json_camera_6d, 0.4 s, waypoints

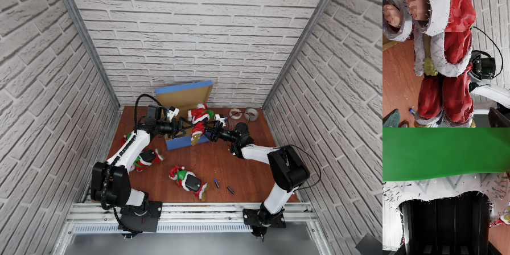R 64 1 804, -95 -30 9, -9 54 84, 67. L -20 8 769, 91 6 41, 40 -38 -83, 93. Camera 886, 4 -61 -79
{"right": {"position": [0.064, 0.001, 0.804], "rotation": [0.296, -0.789, 0.538, -0.089, 0.538, 0.838], "gripper": 0.067}, "left": {"position": [-0.020, 0.008, 0.769], "rotation": [-0.105, -0.922, 0.374, 0.398, -0.383, -0.834], "gripper": 0.093}}

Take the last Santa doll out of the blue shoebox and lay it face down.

{"right": {"position": [0.090, 0.038, 0.817], "rotation": [0.065, -0.955, 0.288, 0.169, 0.295, 0.940], "gripper": 0.026}, "left": {"position": [-0.024, 0.009, 0.764], "rotation": [-0.098, -0.915, 0.392, 0.401, -0.397, -0.826], "gripper": 0.093}}
